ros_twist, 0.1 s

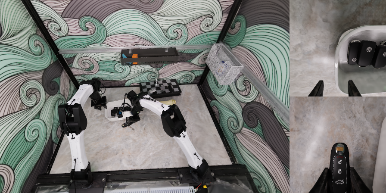R 319 89 82, -29 52 -80, 93 36 -11, 30. L 437 275 101, 0 -10 -99, 18 -98 10, 37. Camera -108 -21 856, 65 -1 -76, -4 -100 -2

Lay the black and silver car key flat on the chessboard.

right_twist: {linear: {x: 0.091, y: -0.104, z: 0.054}, angular: {x: -0.26, y: -0.02, z: -0.47}}
right_gripper: {position: 0.018}
left_twist: {linear: {x: 0.000, y: 0.000, z: 0.000}, angular: {x: 0.00, y: 0.00, z: 0.00}}
left_gripper: {position: 0.036}
